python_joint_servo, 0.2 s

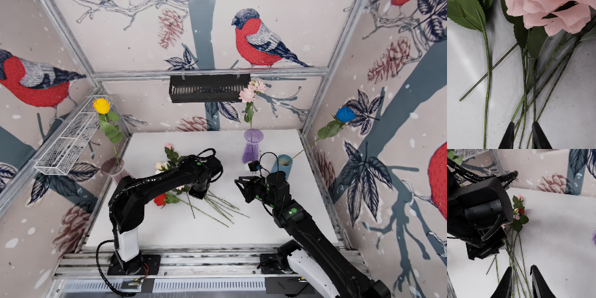R joints 25 45 33 -8 -19 8, 251 -124 229, 65 68 -33, 63 -73 -26, 23. L joints -47 112 89 -66 -10 -116, 277 49 84, 15 11 -98, 93 -35 10, 20. Camera -120 -74 871, 64 1 -77, -1 -100 -2
right.servo_j([0.432, 0.785, 0.574, -0.139, -0.338, 0.148])
right.gripper.move(0.023)
left.servo_j([-0.812, 1.954, 1.561, -1.146, -0.171, -2.031])
left.gripper.move(0.020)

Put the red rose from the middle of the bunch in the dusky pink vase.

right.gripper.move(0.024)
left.servo_j([-0.800, 1.968, 1.530, -1.074, -0.175, -2.018])
left.gripper.move(0.019)
